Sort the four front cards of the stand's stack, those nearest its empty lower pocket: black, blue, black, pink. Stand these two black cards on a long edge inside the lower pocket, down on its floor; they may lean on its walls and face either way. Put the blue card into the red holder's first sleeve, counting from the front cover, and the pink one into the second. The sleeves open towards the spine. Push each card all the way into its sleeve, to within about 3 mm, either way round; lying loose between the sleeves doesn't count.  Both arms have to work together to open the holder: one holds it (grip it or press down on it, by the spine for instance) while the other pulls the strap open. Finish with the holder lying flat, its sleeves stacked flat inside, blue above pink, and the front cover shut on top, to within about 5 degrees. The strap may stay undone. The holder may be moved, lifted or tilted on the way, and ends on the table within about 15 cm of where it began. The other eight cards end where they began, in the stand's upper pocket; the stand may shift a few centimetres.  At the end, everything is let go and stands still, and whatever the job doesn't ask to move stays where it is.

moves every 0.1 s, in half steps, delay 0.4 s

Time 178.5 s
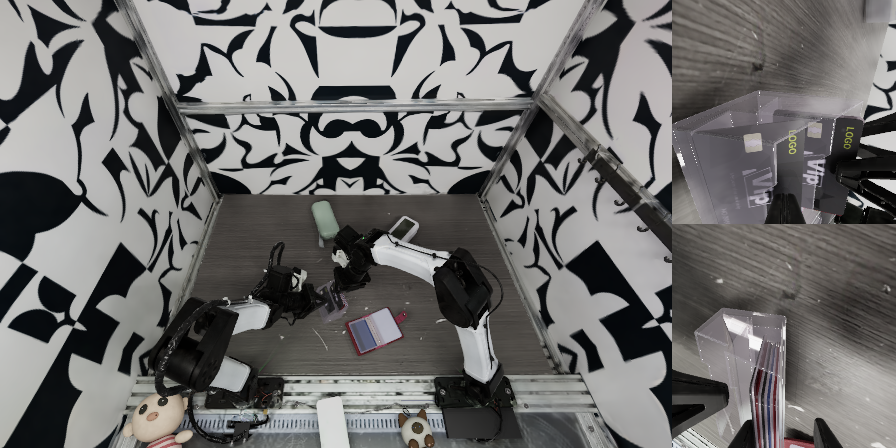C551 R503711351466593488586536535032 L491714345577558528555419520000

R499512490
R499510492
R501506496
hold
hold
hold
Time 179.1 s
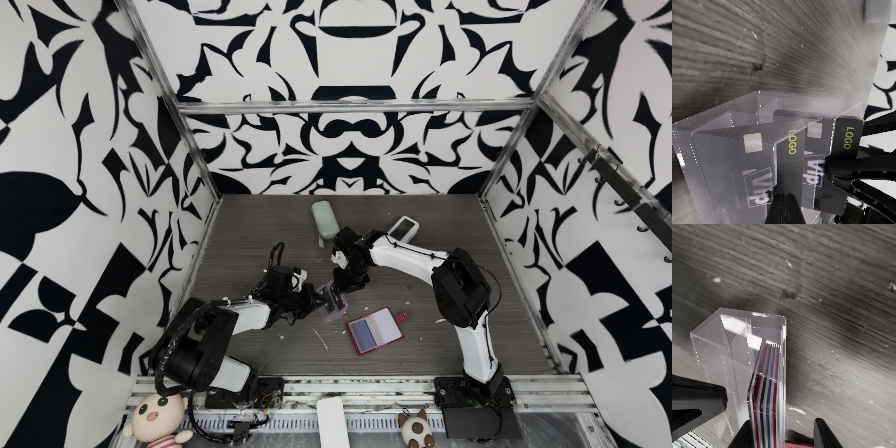C551 R503712350466593487587536535032 L491714345577558528555419520000

hold
R500498500500500500490
R500498500500500500490
R500498500500500500494
hold
hold
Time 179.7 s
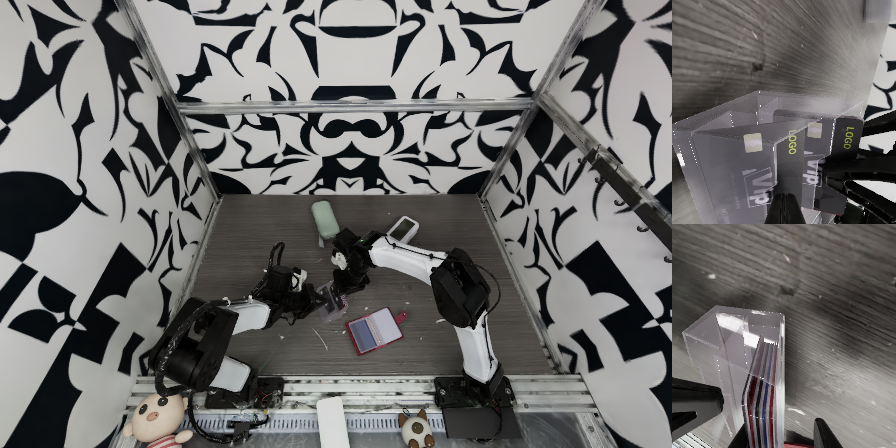C551 R503713350467593487587536534030 L491714345577558528555419520000

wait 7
R500494502
R502492502
R503490504
R503486504
R505482505
R505480503
R505478505
R505474505
